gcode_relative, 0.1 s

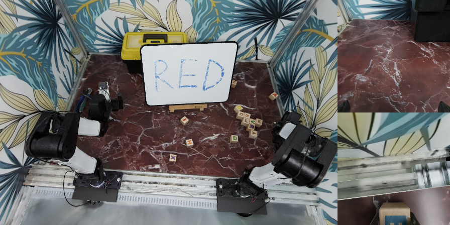R 173 -525 24, -9 -57 -82, -99 11 3, 29. L 381 318 85, 91 10 -39, 10 -99 -2, 93. Camera -116 2 841, 49 2 -87, 6 -100 1

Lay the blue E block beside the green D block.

T1 G91 G1 X0.0 Y0.0 Z0.0 A0.2 B-0.1 C-0.2 S0.0
